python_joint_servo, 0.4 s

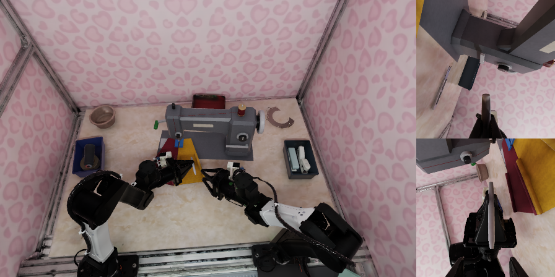R joints 38 72 17 41 -12 99, 261 -51 155, 61 75 -23, -30 -4 -95, 43. L joints -31 109 33 69 32 -103, 334 0 121, 45 -88 -11, 32 4 95, 7. Camera -137 -36 998, 55 -4 -83, -7 -100 0
right.servo_j([0.671, 1.249, 0.300, 0.716, -0.205, 1.731])
right.gripper.move(0.043)
left.servo_j([-0.537, 1.908, 0.584, 1.201, 0.559, -1.806])
left.gripper.move(0.007)

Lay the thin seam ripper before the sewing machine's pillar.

right.servo_j([0.671, 1.249, 0.300, 0.716, -0.205, 1.730])
right.gripper.move(0.044)
left.servo_j([-0.538, 1.889, 0.578, 1.201, 0.558, -1.800])
left.gripper.move(0.000)
